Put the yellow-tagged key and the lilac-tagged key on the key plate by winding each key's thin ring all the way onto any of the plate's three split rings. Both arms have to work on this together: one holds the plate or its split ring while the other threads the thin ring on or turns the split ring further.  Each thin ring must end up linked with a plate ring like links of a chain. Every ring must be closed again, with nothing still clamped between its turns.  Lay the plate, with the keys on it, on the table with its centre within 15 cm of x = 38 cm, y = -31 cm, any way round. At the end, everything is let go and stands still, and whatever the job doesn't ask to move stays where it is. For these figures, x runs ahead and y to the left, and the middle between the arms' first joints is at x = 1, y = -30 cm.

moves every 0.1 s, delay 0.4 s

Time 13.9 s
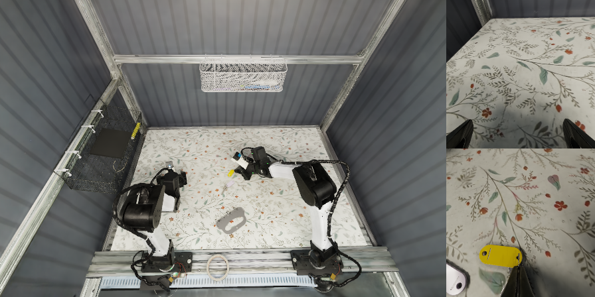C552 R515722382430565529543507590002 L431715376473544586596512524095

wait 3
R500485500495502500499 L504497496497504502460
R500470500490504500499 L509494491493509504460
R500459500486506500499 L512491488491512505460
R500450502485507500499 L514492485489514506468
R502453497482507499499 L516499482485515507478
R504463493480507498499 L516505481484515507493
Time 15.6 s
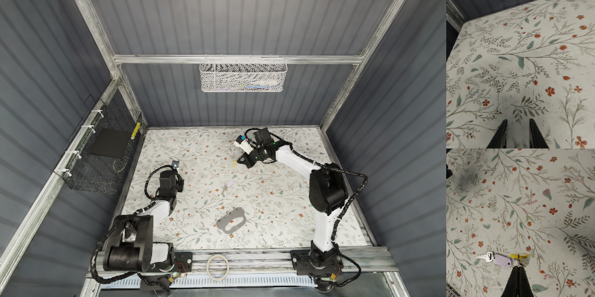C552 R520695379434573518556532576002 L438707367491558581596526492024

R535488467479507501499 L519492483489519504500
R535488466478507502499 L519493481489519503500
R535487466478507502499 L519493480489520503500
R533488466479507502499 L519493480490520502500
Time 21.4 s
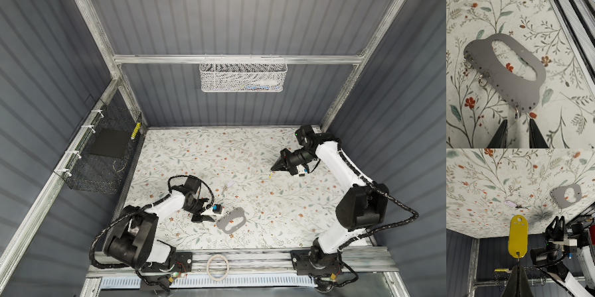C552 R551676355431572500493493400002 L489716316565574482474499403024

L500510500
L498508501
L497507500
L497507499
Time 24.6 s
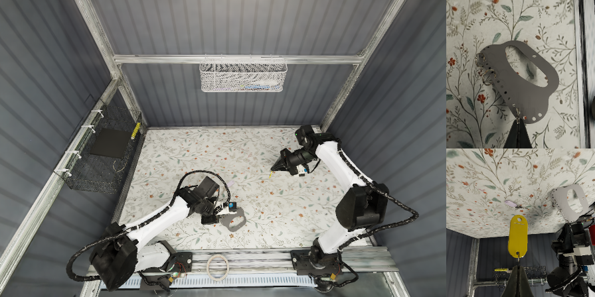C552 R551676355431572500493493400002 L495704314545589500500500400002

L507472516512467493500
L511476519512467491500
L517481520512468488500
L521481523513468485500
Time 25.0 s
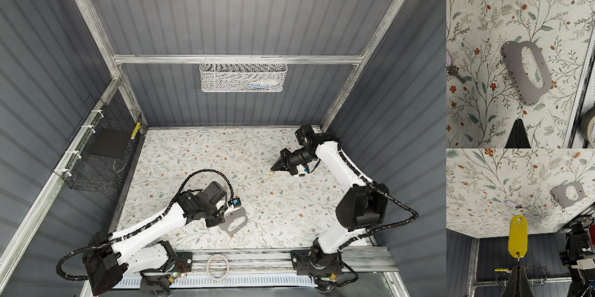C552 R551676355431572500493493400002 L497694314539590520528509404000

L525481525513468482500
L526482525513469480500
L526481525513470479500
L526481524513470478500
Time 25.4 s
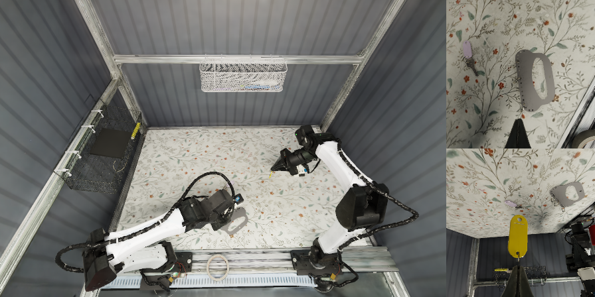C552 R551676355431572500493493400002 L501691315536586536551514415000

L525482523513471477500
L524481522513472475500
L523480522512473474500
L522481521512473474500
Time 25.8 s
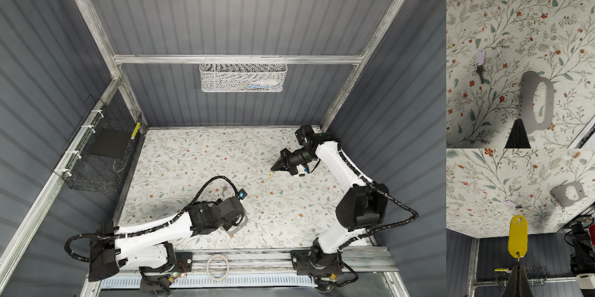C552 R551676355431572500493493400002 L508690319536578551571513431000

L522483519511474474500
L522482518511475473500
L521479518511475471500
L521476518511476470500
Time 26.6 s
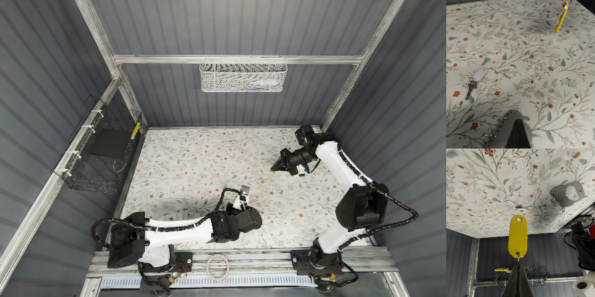C552 R551676355431572500493493400002 L521689324534559574593493463000

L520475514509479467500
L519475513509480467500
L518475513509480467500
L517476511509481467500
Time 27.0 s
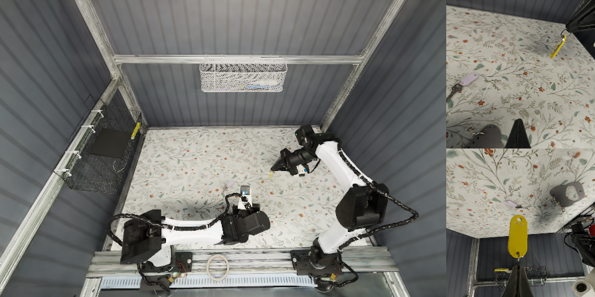C552 R551676355431572500493493400002 L529687328532545583594471480000

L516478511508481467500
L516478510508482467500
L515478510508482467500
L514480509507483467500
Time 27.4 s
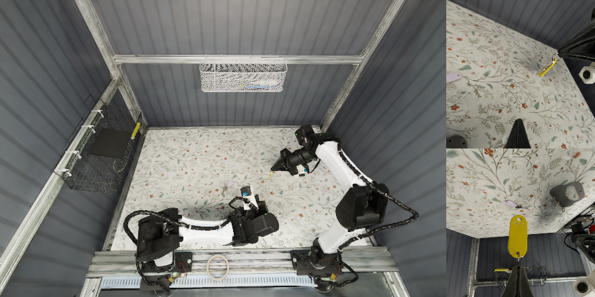C552 R551676355431572500493493400002 L535685331528534590586449492000

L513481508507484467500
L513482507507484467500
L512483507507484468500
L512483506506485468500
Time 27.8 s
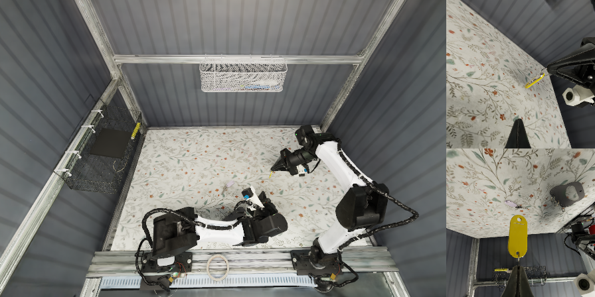C552 R551676355431572500493493400002 L541683333524525594573432499000

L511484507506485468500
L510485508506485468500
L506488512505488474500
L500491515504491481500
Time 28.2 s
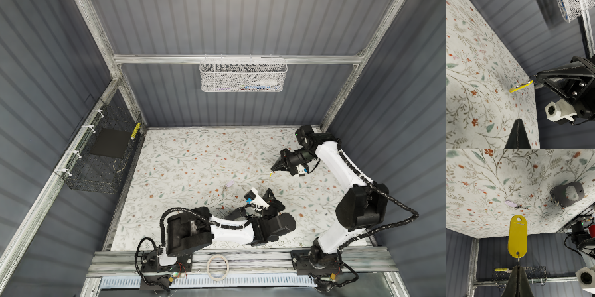C552 R551676355431572500493493400002 L547681335518515597553415504000

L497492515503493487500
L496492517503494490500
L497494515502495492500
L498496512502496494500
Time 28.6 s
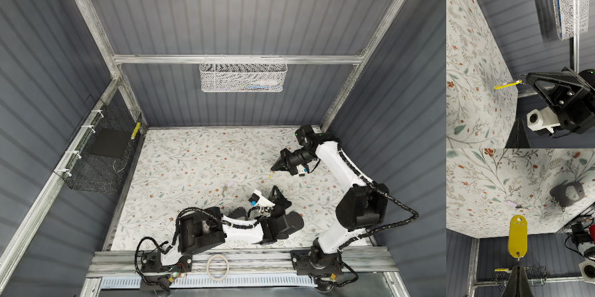C552 R551676355431572500493493400002 L553679338512508599529405505000

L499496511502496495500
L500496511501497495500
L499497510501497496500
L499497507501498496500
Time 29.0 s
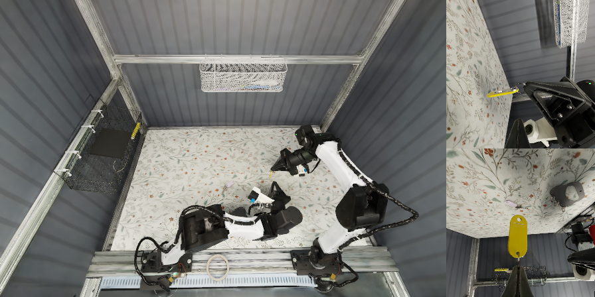C552 R551676355431572500493493400002 L552678342509507599524403504000

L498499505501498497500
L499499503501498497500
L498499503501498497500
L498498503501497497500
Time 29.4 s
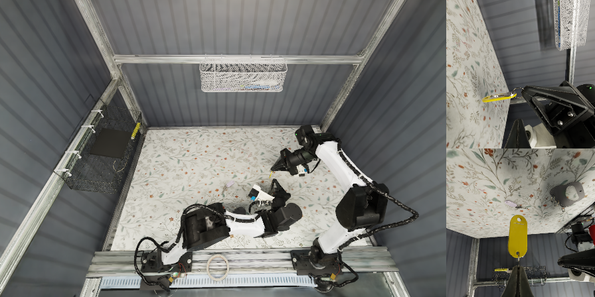C552 R551676355431572500493493400002 L553678345508506599522403504000

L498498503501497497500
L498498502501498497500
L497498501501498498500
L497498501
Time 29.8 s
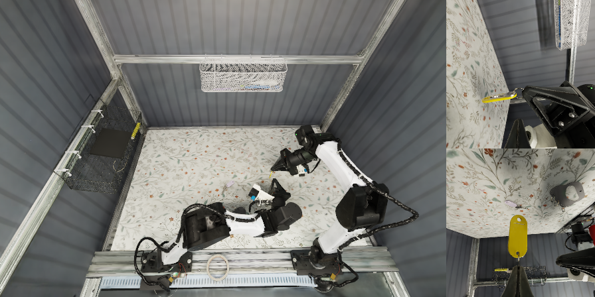C552 R551676355431572500493493400002 L553678345508506599521402504000

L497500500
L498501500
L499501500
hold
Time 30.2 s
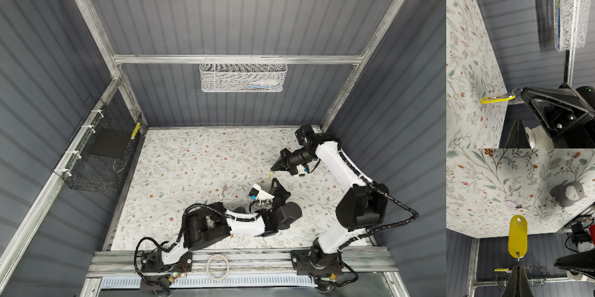C552 R551676355431572500493493400002 L553677346507505600519402504000

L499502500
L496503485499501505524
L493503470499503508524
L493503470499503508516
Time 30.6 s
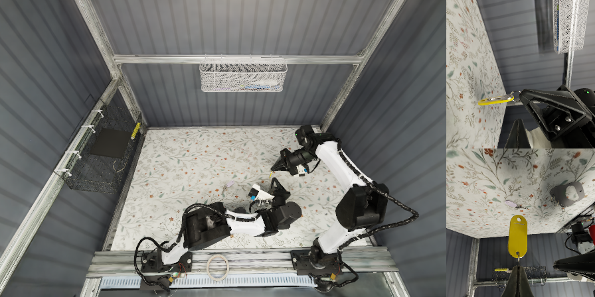C552 R551676355431572500493493400002 L553677346507505600518402504000

L491497475498505512500
L487492485498506515500
L481494491497508520500
L481498491497510523500
L484502490496511524500
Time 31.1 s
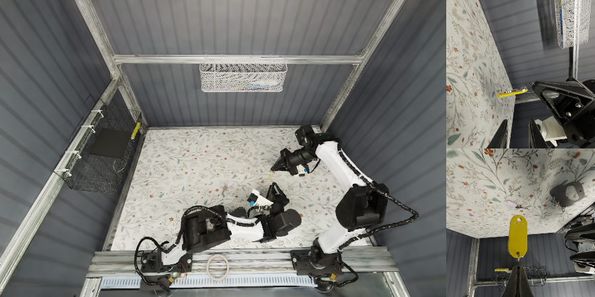C552 R551676355431572500493493400002 L551682340508507599527404504023

L485504490496512525500
L486505490496513525500
L485505490496514525500
L485505490495514525500
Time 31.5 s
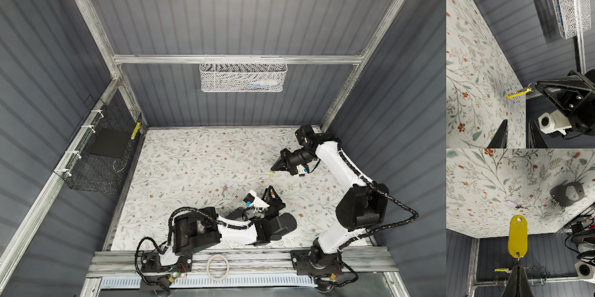C552 R551676355431572500493493400002 L546682337512511599545411504023

L484505490495514525500
L484506490496515525500
L482508490496515525500
L482509490496516525500
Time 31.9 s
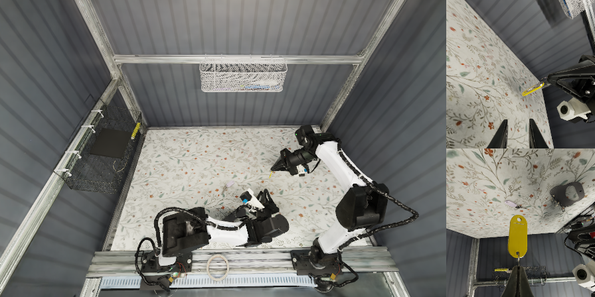C552 R551676355431572500493493400002 L541685334519518596566425501023

L483508490495516525500
L483508490495517524500
L482509490496517524500
L481512489496518524500
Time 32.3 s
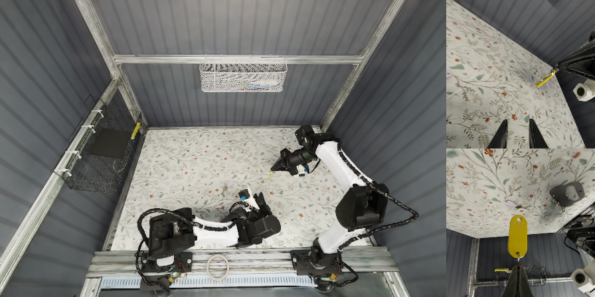C552 R551676355431572500493493400002 L535687332526527593582443494023

L481512488496519523500
L481511488495520522500
L481511487495520521500
L482511487496521521500
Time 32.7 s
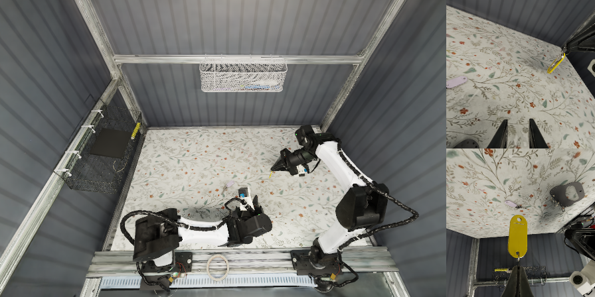C552 R551676355431572500493493400002 L529690330532537587591463483023

L481513486496522521500
L481514485496523520500
L481513485495523519500
L481513484495524518500
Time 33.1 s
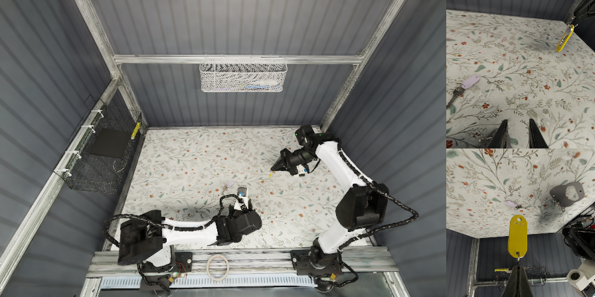C552 R551676355431572500493493400002 L523693328537547580593482468023

L481514484495525517500
L479515483496526516500
L480515482496527515500
L481514481496529513500
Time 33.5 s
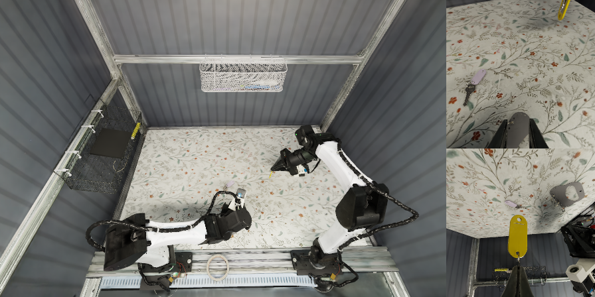C552 R551676355431572500493493400002 L516696326542559570586500449023

L482514480496530512500
L481514479496531510500
L481514478496531508500
L481514477496532506500
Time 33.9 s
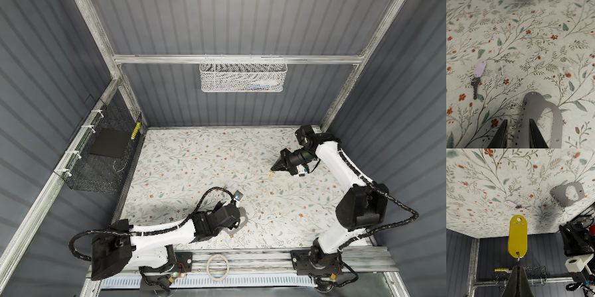C552 R551676355431572500493493400002 L508701323546568558572511431023

L482514476497533505500
L484513476498533502500
L488511476498531500500
L491509477498528498500
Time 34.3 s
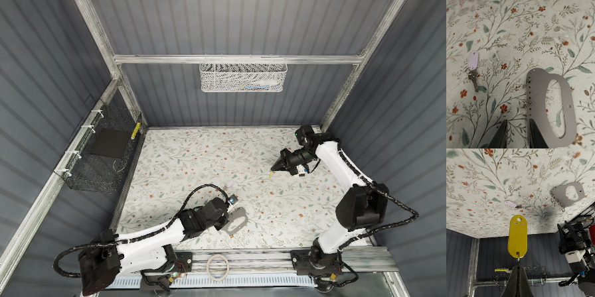C552 R551676355431572500493493400002 L500705321550574544552515416023

L499504480499521497500
L500502481499518496500
L500501483499516495500
L497501486499514495500
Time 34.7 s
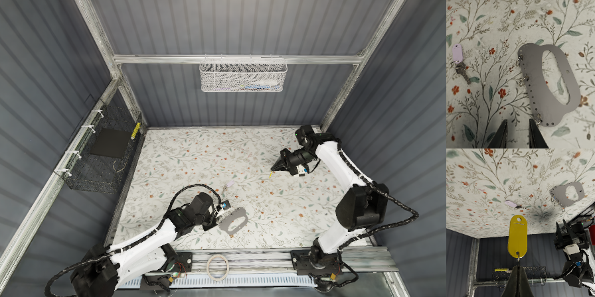C552 R551676355431572500493493400002 L493709319555577532533515407023

L497502486499513496500
L498501485499513495500
L498501486499513495500
L499500487499511495500
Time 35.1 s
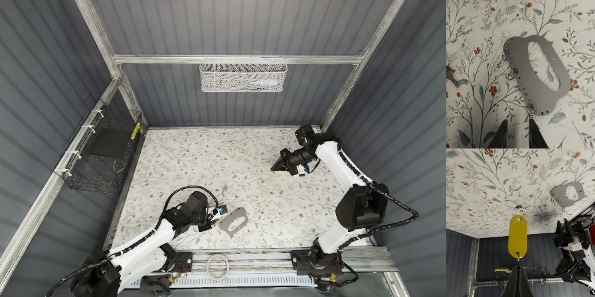C552 R551676355431572500493493400002 L491711316559577523519515403023

L502499487499509496500
L504499488498507496500
L504498489498505496500
L503498490498504496500
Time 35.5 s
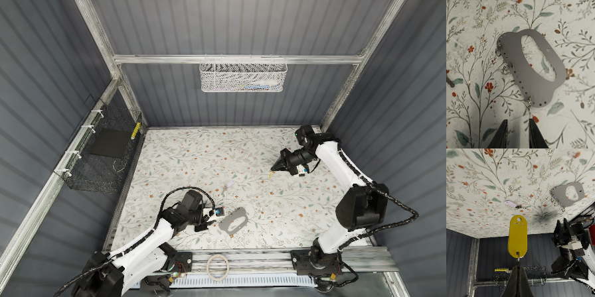C552 R551676355431572500493493400002 L488712315562576518510515402023

L503499491497503497500
L502498493498502497500
L502498496
L501499498
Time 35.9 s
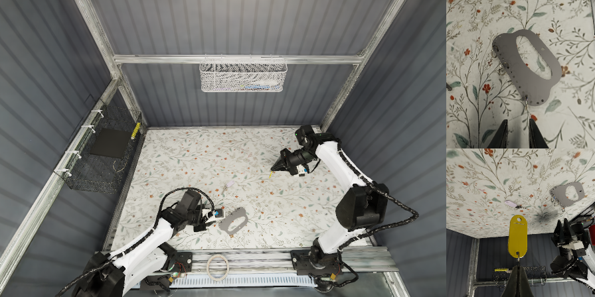C552 R551676355431572500493493400002 L489712314564575516506515401023

hold
hold
hold
hold
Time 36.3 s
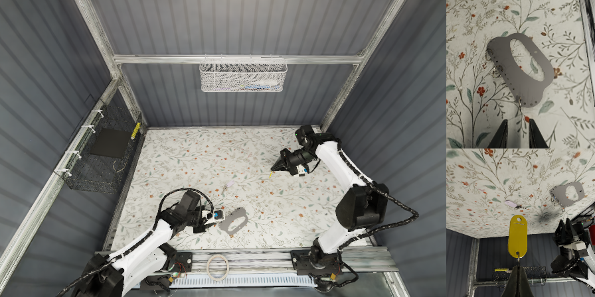C552 R551676355431572500493493400002 L489711312566574513505514401023

L502508502
L504514503
L505516505
L507513506
L509507508503500499500
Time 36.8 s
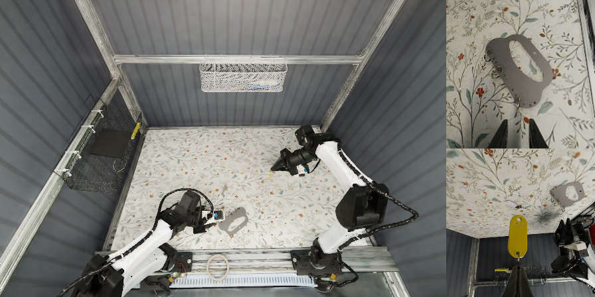C552 R551676355431572500493493400002 L489712312566574513504514401023

L509504508504500498500
L508503508504499499500
L507505507503499499500
L507505506503499500500
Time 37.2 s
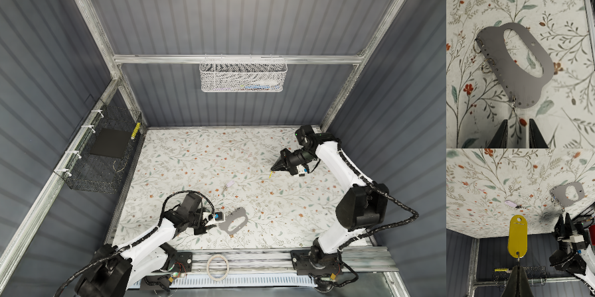C552 R551676355431572500493493400002 L490718312565575510504510401023

L506505507503499500500
L504502506503499500500
L503500506503498500500
L502499505503498500500
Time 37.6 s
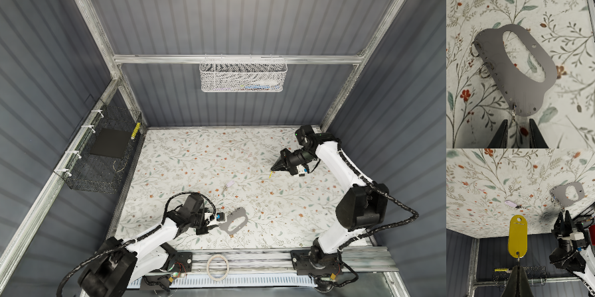C552 R551676355431572500493493400002 L491720312566575511504511401023

L502500504
L501500504
L501499504
L501499504
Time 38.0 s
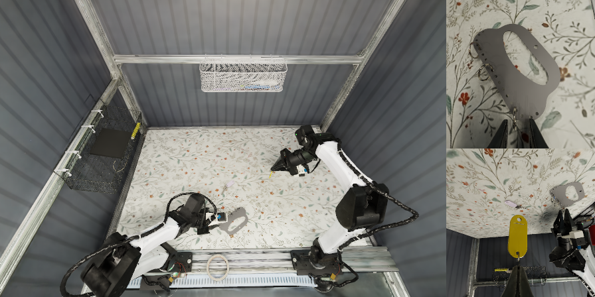C552 R551676355431572500493493400002 L492721313566574511504511401023

L501500502
L500500502
hold
hold
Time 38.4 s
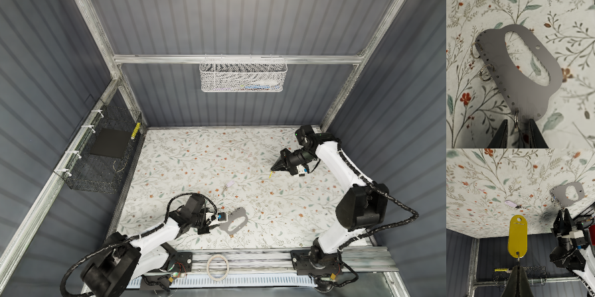C552 R551676355431572500493493400002 L493721313566574513505513401023

hold
L500500499500501500476
L500500499500501500476
L500500499500501500493
